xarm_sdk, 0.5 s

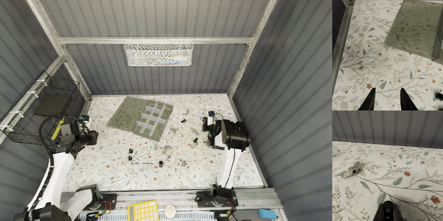R 484 -331 30, 94 20 -27, 21 -98 -1, 13. L 294 342 169, 70 0 -72, 0 -100 0, 35. Camera -124 -50 874, 63 -1 -77, -2 -100 -1
right.set_servo_cartesian([484.1, -330.9, 29.6, -178.4, -74.3, 10.4])
right.set_gripper_position(121)
left.set_servo_cartesian([294.4, 341.6, 168.6, -179.8, -44.3, -0.3])
left.set_gripper_position(320)

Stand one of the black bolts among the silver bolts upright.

right.set_servo_cartesian([485.4, -334.5, 30.9, -180.4, -77.4, 11.6])
right.set_gripper_position(0)
left.set_servo_cartesian([294.4, 341.6, 168.5, -179.8, -44.2, -0.3])
left.set_gripper_position(323)
